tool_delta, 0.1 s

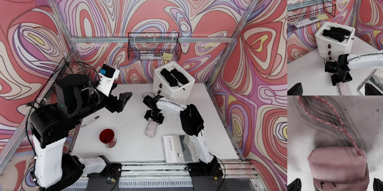R 74 857 450, -3 100 -7, 93 0 -37, 88. L -85 356 321, 58 35 74, 79 0 -62, 75. Camera 882, 0 77 64, 100 0 0

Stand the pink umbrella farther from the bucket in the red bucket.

R502500504501501499487 L500500500500500500501
